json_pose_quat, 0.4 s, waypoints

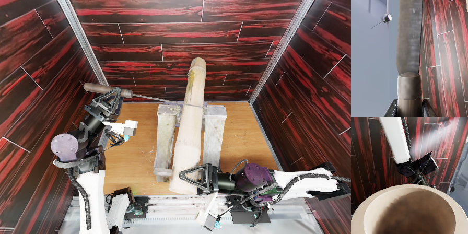R 7 41 437, 8 99 13, -9 -13 99, 76. L 219 231 582, 66 -60 45, 59 5 -81, 25. Camera -118 58 878, 63 0 -78, -1 -100 -1
{"right": {"position": [0.007, 0.041, 0.437], "rotation": [0.060, 0.003, 0.658, 0.750], "gripper": 0.076}, "left": {"position": [0.219, 0.231, 0.582], "rotation": [0.509, -0.103, 0.515, -0.682], "gripper": 0.025}}

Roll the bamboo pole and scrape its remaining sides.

{"right": {"position": [0.010, 0.035, 0.454], "rotation": [0.043, 0.018, 0.504, 0.862], "gripper": 0.035}, "left": {"gripper": 0.000}}
